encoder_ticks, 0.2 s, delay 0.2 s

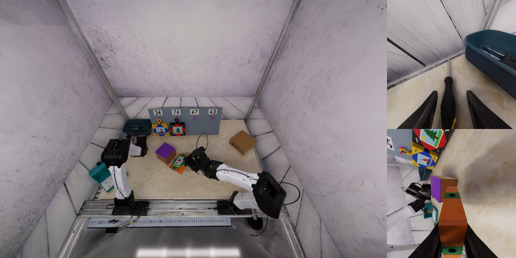R joints 50 73 39 -5 -2 80, 240 -21 147, 50 61 -62, -25 -58 -78, 30. L joints 0 121 53 28 -50 -34, 444 434 37, 51 76 -40, 84 -55 1, 50. Camera -142 -67 893, 66 0 -75, 0 -100 0
2611,2882,2493,1996,2026,2955,30,2048,3429,2648,2371,1475,1662,50

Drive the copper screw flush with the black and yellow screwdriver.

2611,2882,2493,1996,2026,2956,0,2044,3468,2650,2384,1456,1655,50
